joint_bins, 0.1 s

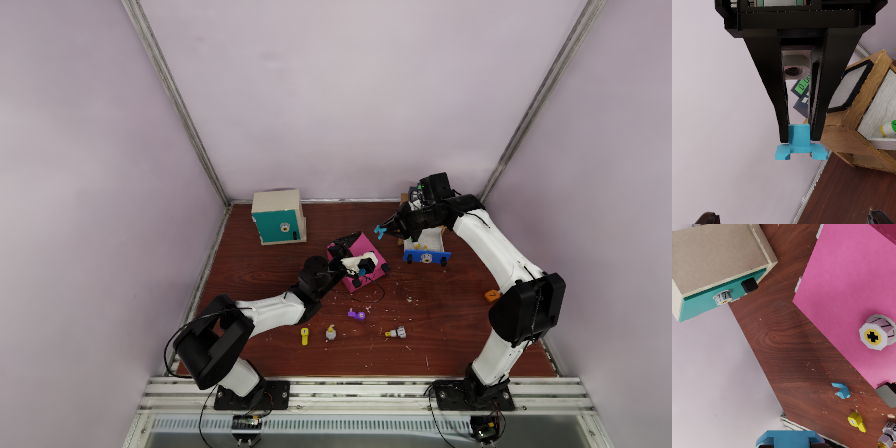R joints 18 102 100 -53 -38 62, 395 -80 249, 26 72 -64, -44 -51 -74, 15. L joints -42 88 39 52 2 50, 337 -8 246, 71 -70 6, -42 -50 -76, 68. Camera -112 59 873, 64 1 -77, 0 -100 -2

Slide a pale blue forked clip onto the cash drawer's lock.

128 128 128 128 128 128 0 128 128 128 128 128 128 183
